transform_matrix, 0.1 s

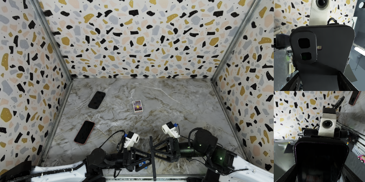R 71 -19 282, -1 99 -12, 9 -12 -99, 75. L 47 7 270, -2 -97 23, -1 23 97, 60. Camera -138 62 889, 65 -1 -76, 0 -100 1
right matrix: 0.996 0.085 -0.012 0.071 0.022 -0.119 0.993 -0.019 0.083 -0.989 -0.121 0.282; gripper: 0.075
left matrix: 1.000 -0.007 -0.019 0.047 -0.017 0.231 -0.973 0.007 0.011 0.973 0.231 0.270; gripper: 0.060

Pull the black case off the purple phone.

right matrix: 0.995 0.096 -0.008 0.071 0.018 -0.108 0.994 -0.019 0.095 -0.989 -0.109 0.282; gripper: 0.050
left matrix: 1.000 0.000 -0.027 0.047 -0.027 0.216 -0.976 0.007 0.006 0.976 0.216 0.272
